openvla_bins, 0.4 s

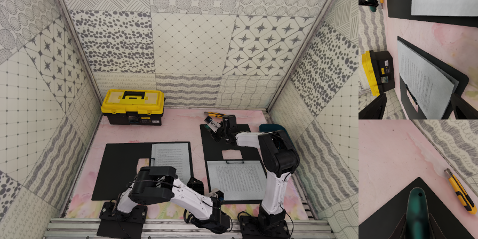R 189 57 1062, -39 -12 91, 64 -74 18, 26. L 63 312 820, -9 -26 96, 7 96 27, 88. Camera 902, 3 -67 -75

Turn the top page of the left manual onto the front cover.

120 131 118 142 135 71 0 128 128 128 128 128 128 243
